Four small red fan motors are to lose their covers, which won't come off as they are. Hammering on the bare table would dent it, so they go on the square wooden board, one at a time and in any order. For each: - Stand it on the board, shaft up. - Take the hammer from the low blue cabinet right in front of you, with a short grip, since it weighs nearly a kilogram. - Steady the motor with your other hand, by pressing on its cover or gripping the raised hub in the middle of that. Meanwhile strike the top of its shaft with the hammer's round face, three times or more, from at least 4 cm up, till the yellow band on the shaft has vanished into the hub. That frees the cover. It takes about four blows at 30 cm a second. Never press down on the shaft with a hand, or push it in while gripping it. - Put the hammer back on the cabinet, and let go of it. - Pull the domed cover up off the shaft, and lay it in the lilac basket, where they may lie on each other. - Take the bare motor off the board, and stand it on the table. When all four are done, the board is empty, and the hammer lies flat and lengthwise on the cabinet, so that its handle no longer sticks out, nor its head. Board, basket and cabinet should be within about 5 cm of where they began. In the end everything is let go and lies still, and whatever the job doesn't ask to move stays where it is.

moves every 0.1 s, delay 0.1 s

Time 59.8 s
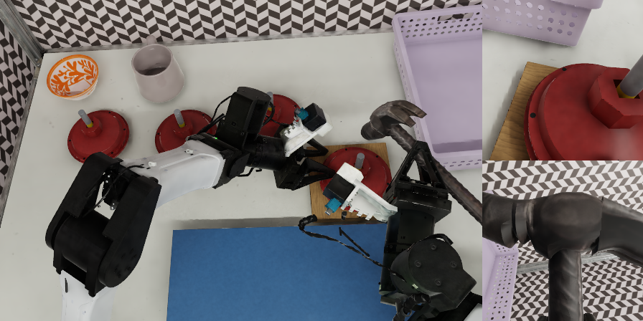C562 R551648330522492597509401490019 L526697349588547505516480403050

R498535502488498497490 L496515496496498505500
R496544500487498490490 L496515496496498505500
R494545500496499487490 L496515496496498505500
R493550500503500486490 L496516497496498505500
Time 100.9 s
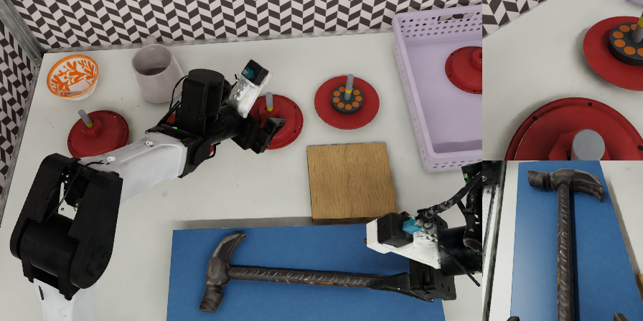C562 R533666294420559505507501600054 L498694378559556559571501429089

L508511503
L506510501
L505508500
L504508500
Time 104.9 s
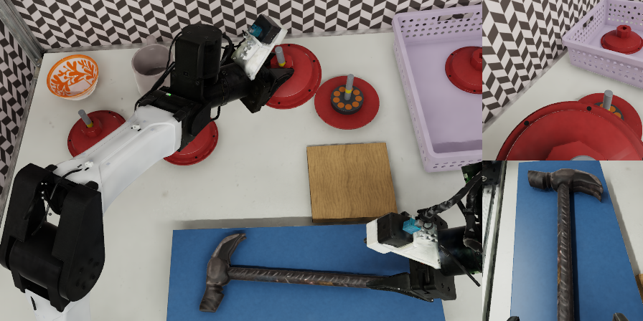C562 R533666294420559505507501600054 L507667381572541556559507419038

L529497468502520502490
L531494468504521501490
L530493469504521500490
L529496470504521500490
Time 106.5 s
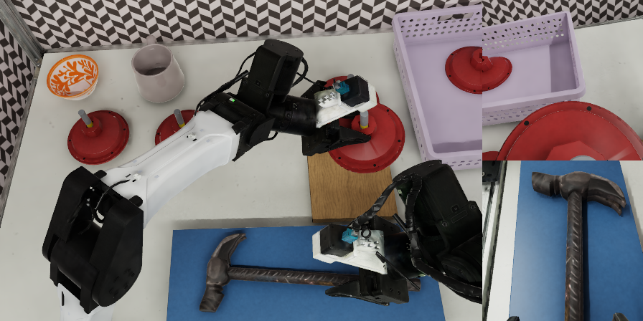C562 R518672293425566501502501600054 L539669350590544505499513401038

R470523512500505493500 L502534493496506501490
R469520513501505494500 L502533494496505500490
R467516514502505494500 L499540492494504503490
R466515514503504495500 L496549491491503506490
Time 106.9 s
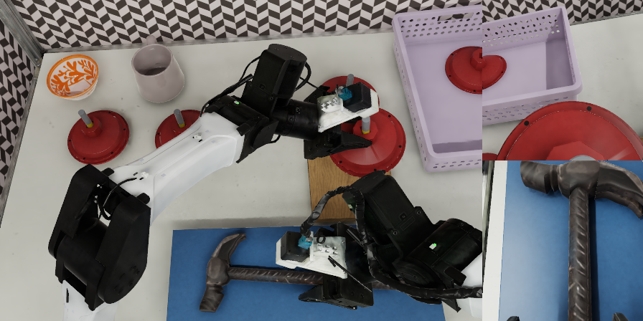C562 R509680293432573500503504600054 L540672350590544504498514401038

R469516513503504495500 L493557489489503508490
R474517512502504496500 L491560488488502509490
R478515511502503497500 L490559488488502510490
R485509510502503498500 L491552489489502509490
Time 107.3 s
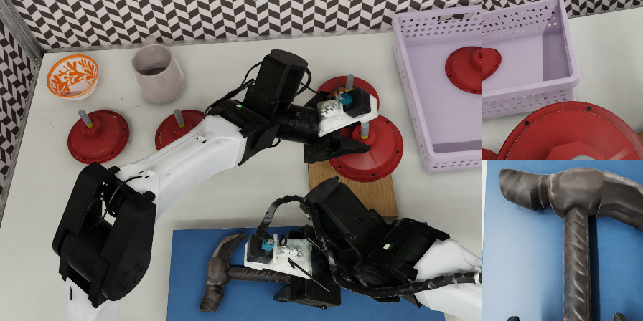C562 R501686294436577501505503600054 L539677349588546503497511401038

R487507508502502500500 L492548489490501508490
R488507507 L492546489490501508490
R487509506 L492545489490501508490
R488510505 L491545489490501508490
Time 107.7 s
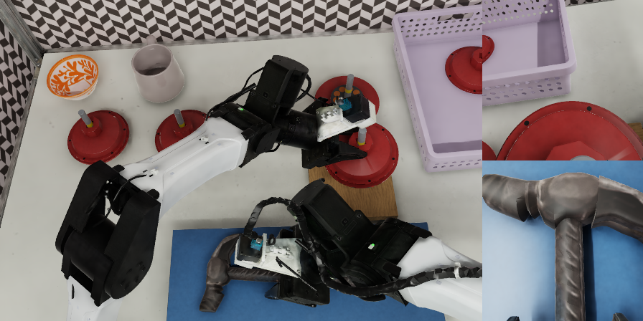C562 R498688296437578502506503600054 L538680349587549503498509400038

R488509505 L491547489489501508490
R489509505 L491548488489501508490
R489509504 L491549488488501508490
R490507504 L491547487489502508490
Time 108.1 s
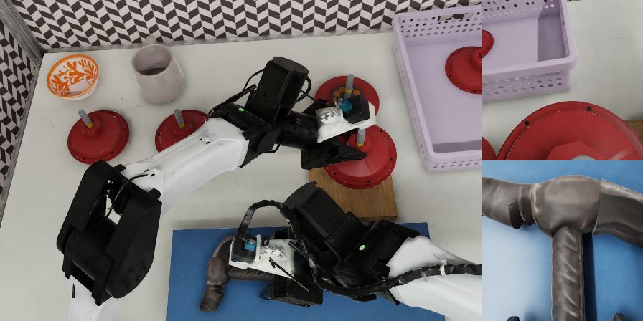C562 R496690296437578502506502600054 L538682349586551503499508400038

R492506503 L491545487489502507490
R494504503 L492542487490502507490
R495504503 L492540488490502506490
R495504503 L492540488490502506490
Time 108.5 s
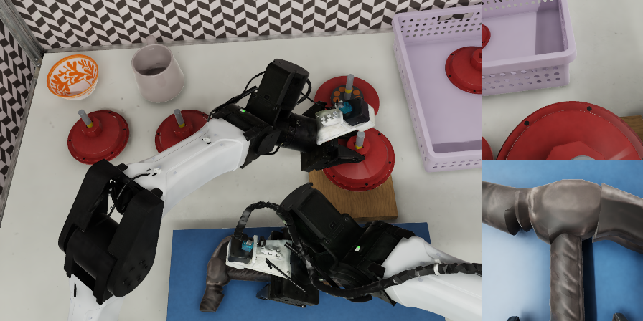C562 R495691296437577503507502600054 L538683349585552503499507400038

R496504502 L492540488490502506490
R496503502 L494536487491502506490
R498501502 L495525489493502504490
R499501501 L498508493496502501490
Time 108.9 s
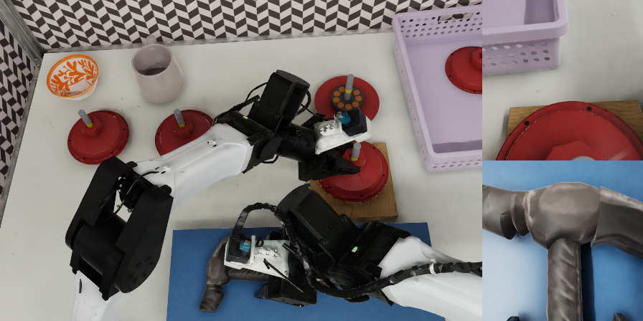C562 R494691297437577503507501600054 L536692347583556499498501400038

L499501497
L499501496
L499501496
L499501496
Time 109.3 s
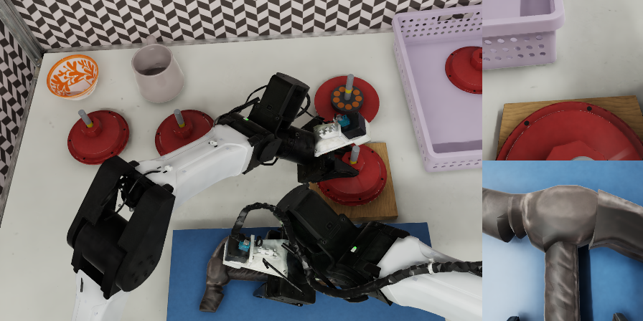C562 R494691297436577504507501600054 L536693346583556498498500400038

L499501497
L500501497
L500501498
L500501498
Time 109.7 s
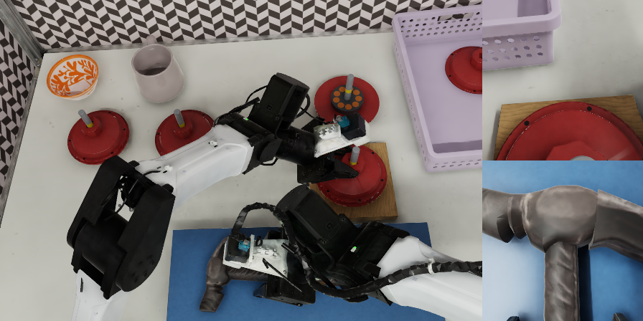C562 R494691297436577504507501600054 L536693346583556497497500400038

hold
hold
R501501499500500499460 L499501500499499500514
R500501500500500499460 L500501500500499500514
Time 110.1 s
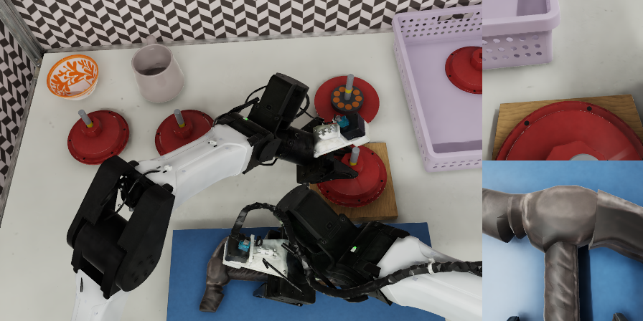C562 R494691297436577504507501600044 L536693346583556497496499400038

R501501499500500499465 L500501500500499500513
R501501500500500499482 L497504503501497503500
R501501500500500499482 L496506505501497504500
R501501500500500499482 L496507505501497504500
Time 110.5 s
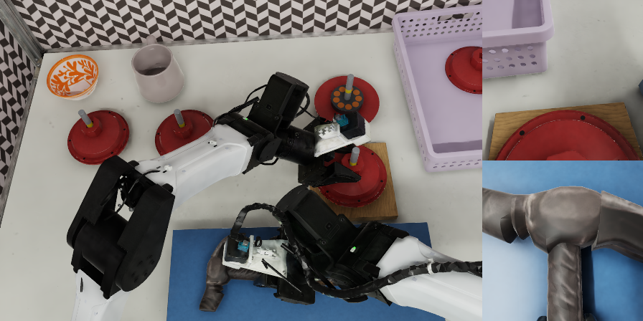C562 R493691297436577503507501600019 L537691345585553494494498400051

R494488504503499504490 L496506504501497504500
R487474507506499509490 L497506503501497504500
R483465510508498512490 L497505501501498503500
R479452511509498515490 L488502502498498501500
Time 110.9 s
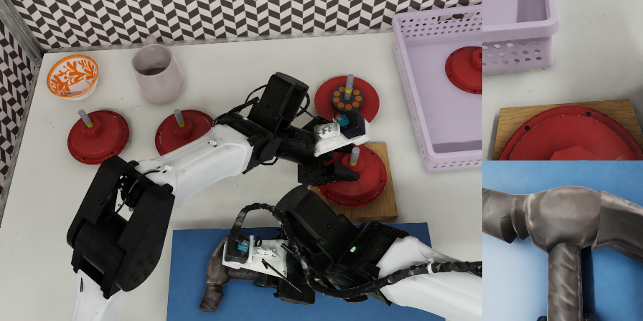C562 R493691297436577503507501600019 L536692346584555496496499400051

R475439513511497518490 L479500502495497498500
R479427515513498517490 L473497501493497497500
R478428515513498518490 L479493502495498496500
R477431514514497519490 L489492501497500496500
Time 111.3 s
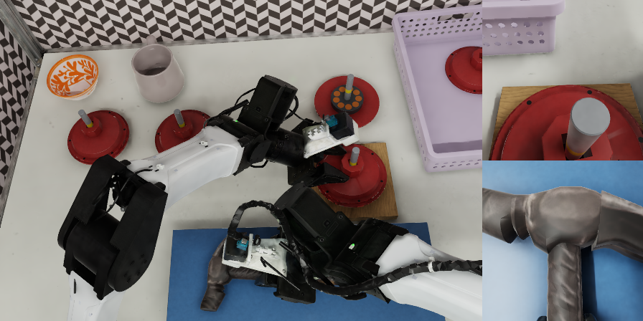C562 R494690297439579503508502600019 L531694347583556498501495400051

R480422515516498520490 L490491498496500494500
R480423514515498520490 L493491495496501495500
R479423514515497521490 L496491494497502495500
R476425514516497522490 L499490499499502495500
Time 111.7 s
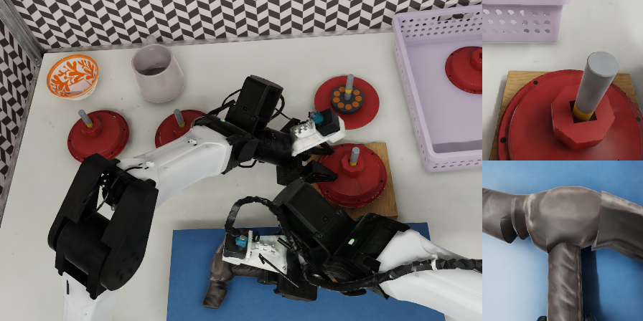C562 R495689297442581504509501600019 L527694347584555498503492400051

R476429513515496522490 L501490498500502496500
R476431513515496522490 L501491498500502496500
R476431512515496522490 L501491498500501496500
R483426518519499520490 L496494506494498497500
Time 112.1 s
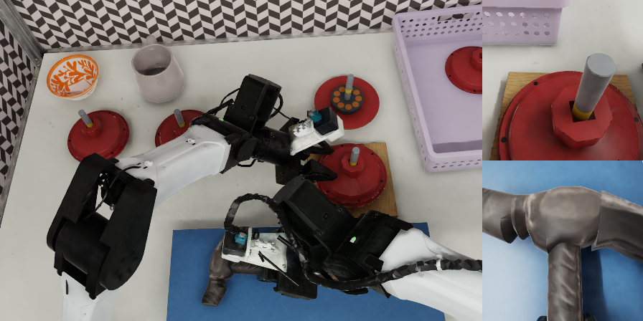C562 R495686298441580505509500600019 L527693347584554497502491400051

R494429520522502515490 L491499514488494498500
R505441523524506508490 L494504519487492500500
R515456527524510501490 L500509519487493501500
R522468529524513496490 L504516509489496502500
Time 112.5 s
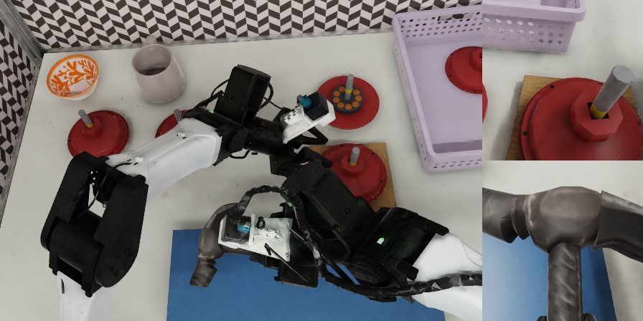C562 R494670301433572518511486598019 L525689352587550499507485401051

R525472531525515494490 L503524501490498503500
R527470533527517493490 L501526496491500504500
R527466533529517494490 L502524496493500503500
R528466533530518494490 L502523496494500503500
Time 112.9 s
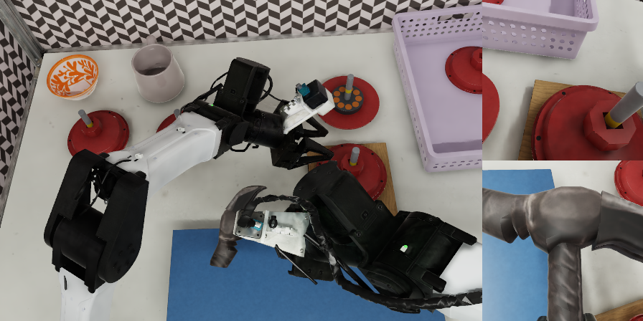C562 R502666307444575536519469593019 L525688354587549499510481402051

R529467533530518494490 L502523497495501503500
R531471532530519493490 L501519498496500503500
R534474532530521491490 L501511499
R535475532531522491490
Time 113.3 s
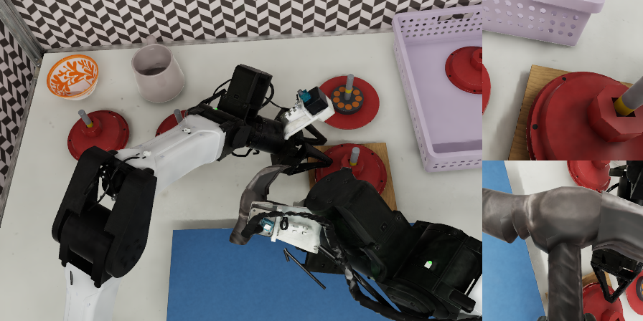C562 R510660311456570556524449583019 L525694353586551497511476404051

R535471533532522492490 L502497501
R537467533533523492490 L501497501
R538462533534524493490
R539459532536524493490
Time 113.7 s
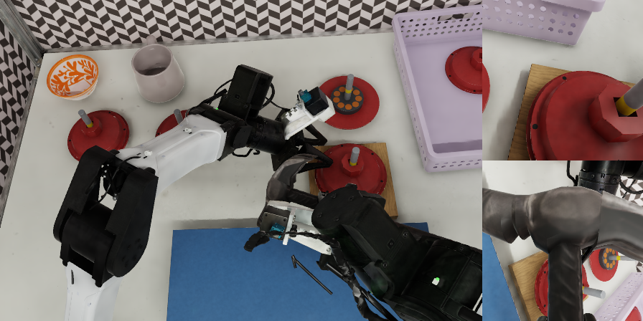C562 R519660315473564572524432570019 L525694353586551497511476404051

R541459530536525493490
R544459529536525493490 L498513498
R546457527536526493490 L496527497
R548455526536526494490 L496527497
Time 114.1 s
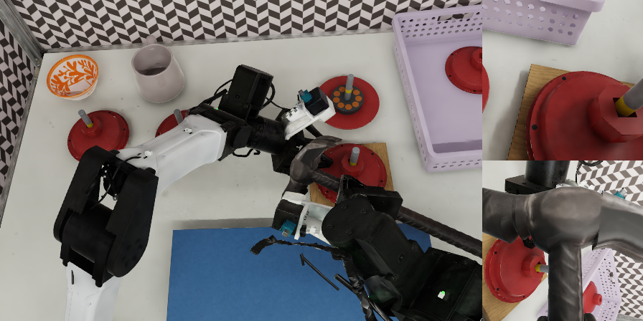C562 R527657321487550586521417551019 L525694353586551497511476403051

R550453524536526495490 L496524497
R543455520530524499490 L497514499
R542455517528522501490 L497515499
R539456514527520502490 L497515499
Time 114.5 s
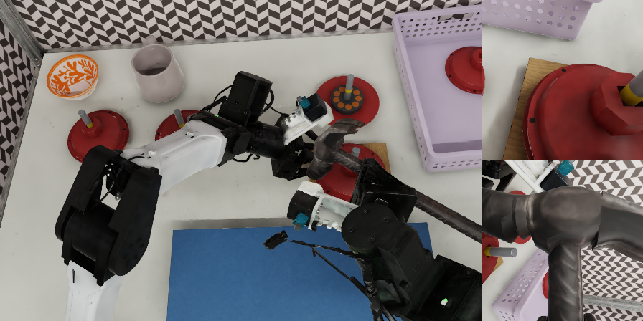C562 R535654326500532595515406532019 L525697352586550497510476403051

R539459511526519502490 L497515499
R534465507522518503490 L496515499
R531465505520516505490 L496515499
R529466504519515506490 L496514499498499503500
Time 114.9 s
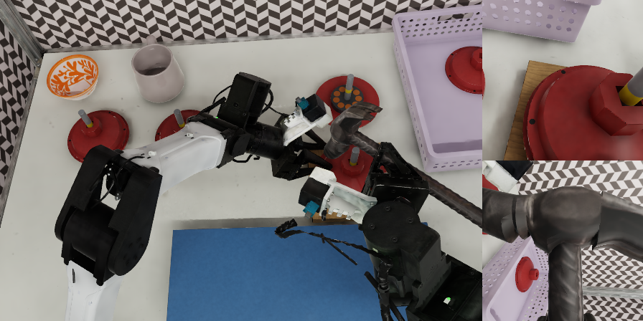C562 R540650330506520598511403519019 L525697352587549497509478403051

R529469504518514506490 L497514498498499503500
R529471503517514506490 L497514498498499503500
R528473502517513506490 L497513498498499504500
R527474501516513506490 L497513498498499504500
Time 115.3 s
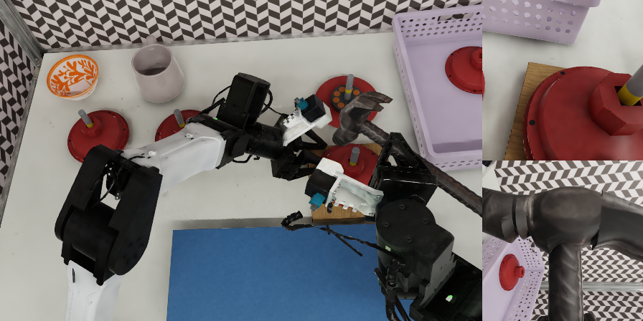C562 R543646332510513599509401513019 L525697352588548497508478403051

R526474500516512507490 L496514498497499504500
R523476499514511507490 L496513498497499504500
R521478498513511508490 L497513498498499504500
R519480497512510508490 L497514498497499504500
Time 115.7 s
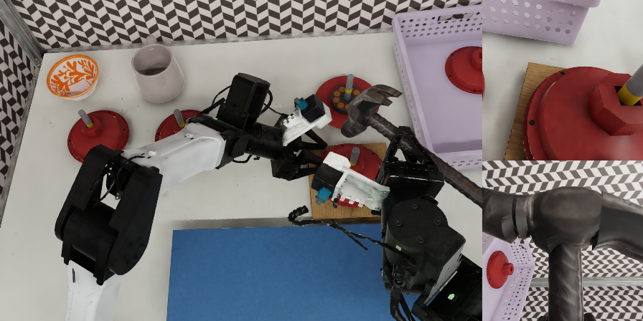C562 R546644333512509599508401508019 L525697352588547497508478403051

R518482497512510509490 L496514498497499504500
R518483497511509509490 L496514498497499504500
R518484497511509509490 L497513498498499505500
R516483498510509508490 L496513498498499505500
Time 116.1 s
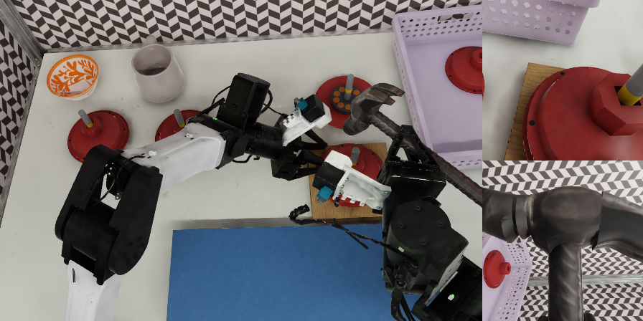C562 R547644333514507599508401506019 L525697352588547496508478403051

R512481498510507508490 L496513498498499505500
R507480499510505508490 L497513498498499505500
R503483499508502507490 L496513498497499505500
R501487500506500506490 L496513498498499505500
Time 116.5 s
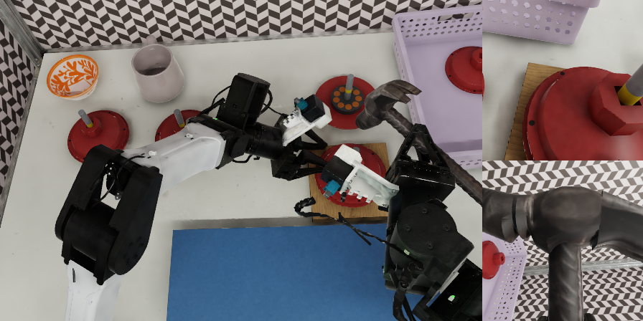C562 R550642332521503598511401501019 L525697352588547496508478403051

R499492500504499504490 L497513498498499505500
R498496500502498502490 L496514498497499505500
R497498500 L496514498497499505500
R497500500 L496513498498499505500
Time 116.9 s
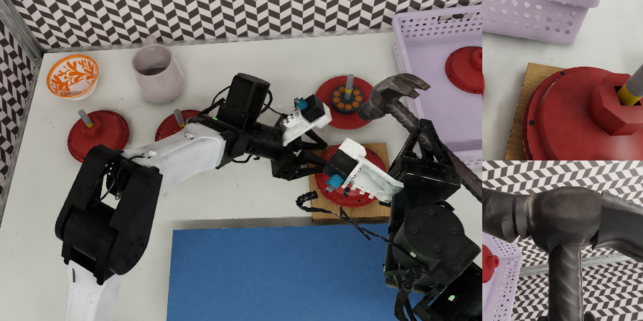C562 R551639332522500598515401496019 L525697352588547496508478403051

R497501500 L497513498498499505500
R498501500 L496513498498499505500
L496513498498499505500
R498501500 L496513498498499505500
R498501500 L496513498497499505500
R498502500 L496514498498499505500
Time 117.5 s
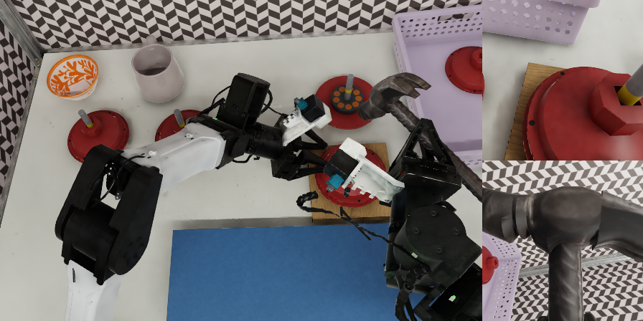C562 R551639332521499598516401496019 L525697352588547496508478403051

R499502500 L497513498498499505500
R499502500 L497513498498499505500
R499502500 L496514498497499505500
R499514498504501498490 L496513498498499505500
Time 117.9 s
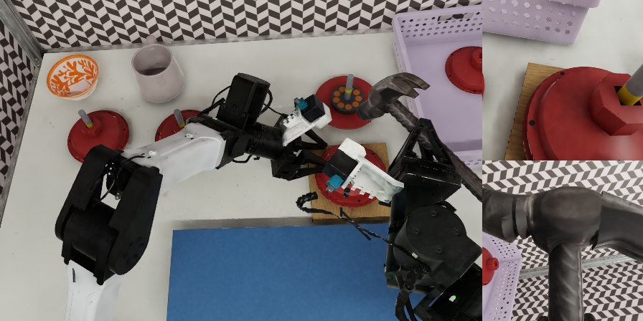C562 R550639332521499598516401496019 L525697352588547496508478403051

R499525495508501496490 L497513498498499505500
R498533497502501496490 L496513498498499505500
R496533500495501497490 L496514498498499505500
R494524499495500496490 L496514498498499505500
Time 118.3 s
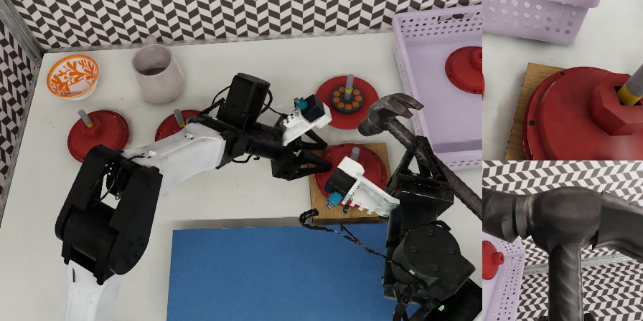C562 R551649331521499598510401497019 L525697352588547496508478403051

R495524498495501494490 L496513498498499505500
R494533499501501491490 L497513498498499505500
R494538501507502489490 L497514498497499505500
R497537502506502492490 L496513498497499505500
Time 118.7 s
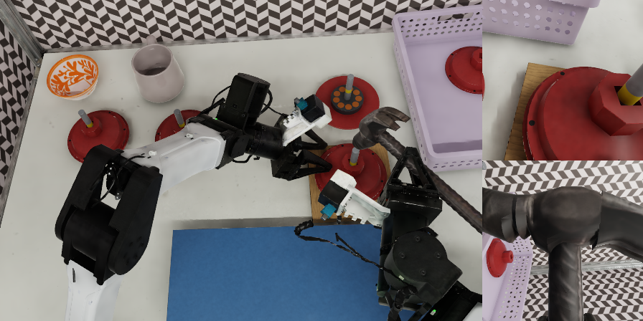C562 R549658331519500598503400500019 L525697352588547496508478403051

R501526500504502497490 L496513498498499505500
R503488498502502502490 L496513498498499505500
R503464498501502504490 L496514498498499505500
R504447497503502506490 L497513498498499505500
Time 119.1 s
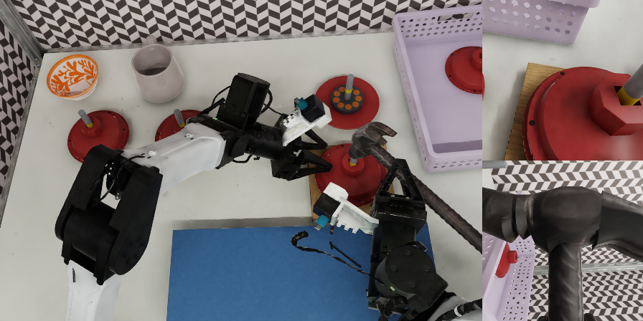C562 R549664331519497598499400497019 L525697352588547496508478403051

R502436499506501510490 L496513498498499505500
R501469502501501509490 L496513498498499505500
R499506505492500506490 L496513498498499505500
R497537505487500496490 L496514498497499505500
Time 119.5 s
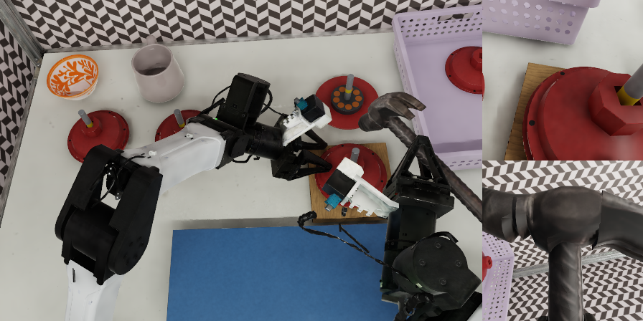C562 R551645330522491597512401488019 L525697352588547496508478403051

R495548503485500489490 L497513498498499505500
R494545503495500488490 L496513498498499505500
R493545503503501488490 L496513498498499505500
R495542503503501491490 L496513498498499505500
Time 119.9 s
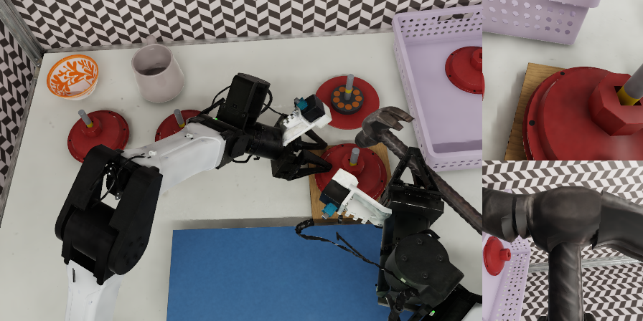C562 R550657331521499598504400498019 L525697352588547496508478403051

R498529501503501497490 L496513498498499505500
R501488499503500502490 L496514498497499505500
R501464498501500504490 L496514498497499505500
R502447497503500506490 L496514498498499505500
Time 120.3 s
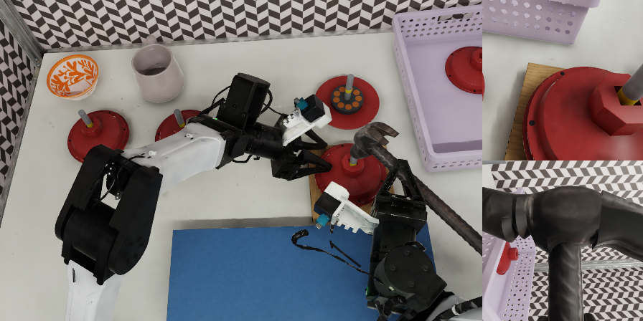C562 R549664331521497598499400497019 L525697352588547496508478403051

R501437499506500509490 L497513498498499505500
R499470503501500509490 L497513498498499505500
R499508506492499505490 L496513498497499505500
R497538506486499496490 L496513498497499505500
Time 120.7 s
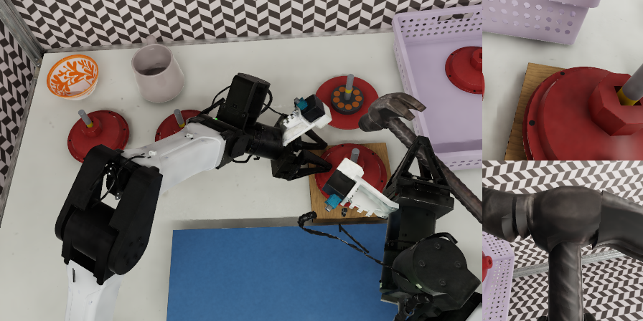C562 R551645330522491597512401488019 L525697352588547496508478403051

R494547503485499489490 L497514498498499505500
R493545503495500488490 L496513498498499505500
R492546503504500488490 L497513498498499505500
R495543503503501491490 L496513498498499505500
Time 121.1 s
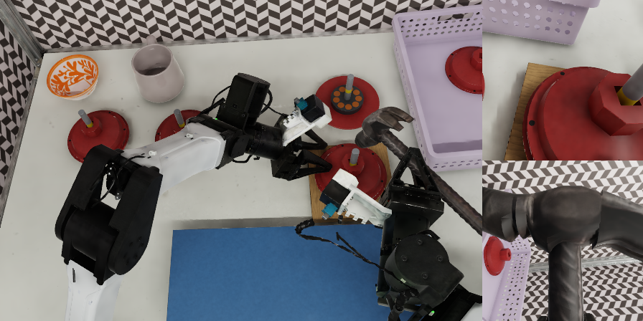C562 R550658331521499598504400498019 L525697352588547496508478403051

R499529501502500496490 L496514498497499505500
R502487499502500502490 L496513498498499505500
R502464498501500504490 L497513498498499505500
R502447498503500506490 L496513498498499505500
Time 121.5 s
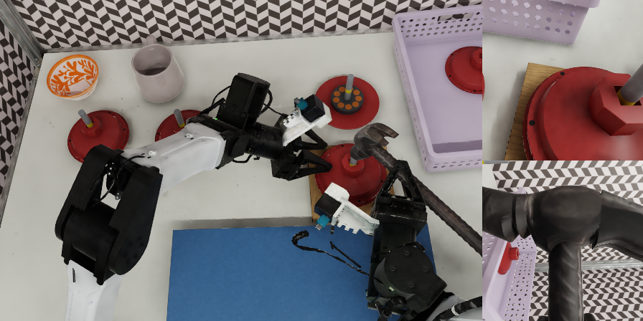C562 R549665331521497598499400497019 L525697352588547496508478403051

R501438499507500509490 L496514498497499505500
R500470504501500508490 L497514498498499505500
R500508506492499505490 L496514498498499505500
R497536506486499496490 L496513498498499505500
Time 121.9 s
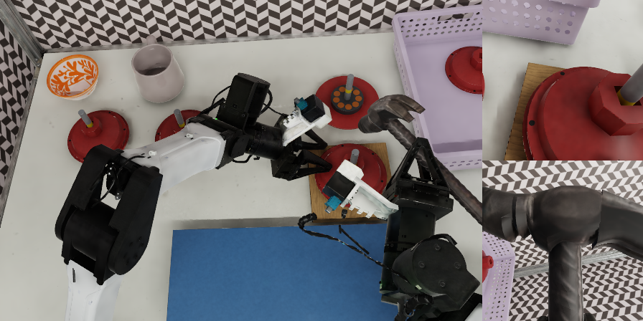C562 R551646330522491597512401488019 L525697352588547496508478403051

R494546504485499490490 L496513498498499505500
R493544503495500489490 L496513498498499505500
R492545503504500489490 L496514498498499505500
R495543503503501491490 L496513498498499505500
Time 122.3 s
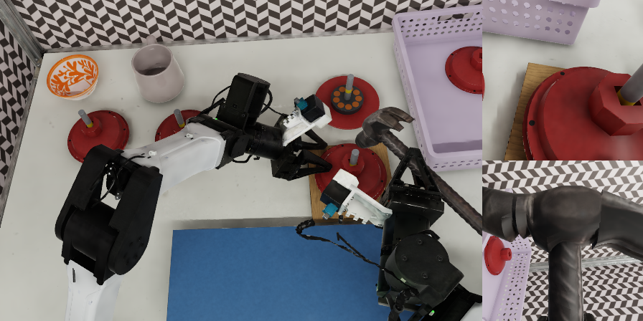C562 R550658331521499598504400498019 L525697352588547496508478403051

R499530501503500496490 L496513498497499505500
R501487499503500502490 L496513498498499505500
R501463498501500504490 L496513498498499505500
R502446497503500506490 L496513498498499505500
